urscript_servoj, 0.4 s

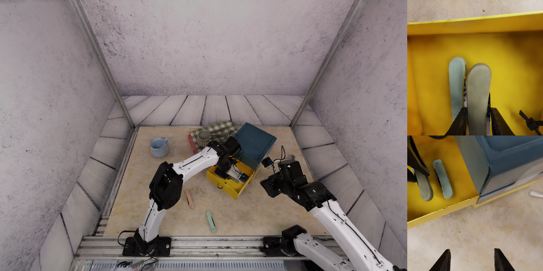R joints 21 48 48 -53 0 -9, 222 -222 197, 57 21 -79, 46 -88 9, 47. L joints -48 121 107 -60 14 81, 291 -73 125, 1 -35 -94, -76 61 -24, 23. Camera -129 57 903, 66 0 -75, 0 -100 0
servoj([0.3702, 0.8339, 0.8412, -0.9216, -0.0023, -0.1566]) # right
rq_move(129) # right
servoj([-0.8433, 2.1164, 1.8648, -1.0429, 0.2400, 1.4069]) # left
rq_move(194) # left

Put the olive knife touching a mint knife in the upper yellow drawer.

rq_move(128) # right
servoj([-0.8384, 2.1181, 1.7826, -0.9450, 0.2294, 1.4247]) # left
rq_move(255) # left
